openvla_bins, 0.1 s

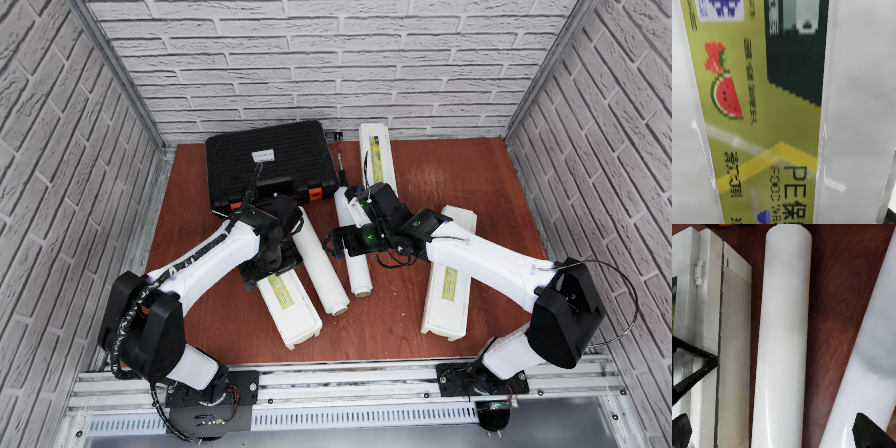R 16 43 817, -59 16 79, 78 -14 61, 96. L -150 119 843, -4 47 88, 87 -41 26, 88. Camera 878, 1 -51 -86

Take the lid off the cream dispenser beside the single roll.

128 128 128 128 128 128 254 128 128 128 128 128 128 123
